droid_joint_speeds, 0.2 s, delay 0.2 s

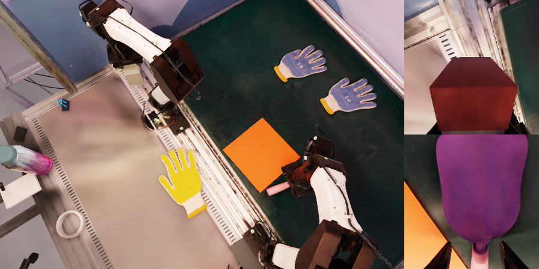R joints 37 93 52 -51 -1 48, 205 -158 24, -3 0 -100, -23 -97 1, 60. L joints 107 63 56 -80 3 37, -34 462 141, 4 6 -100, 93 -37 1, 50. Camera -103 -73 898, 16 24 -96, 83 -56 0

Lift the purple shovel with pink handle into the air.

[0.01, -0.04, -0.03, 0.03, 0.00, 0.02, 0.80, -0.90, -0.13, -0.05, -0.08, 0.00, -0.66, 0.64]
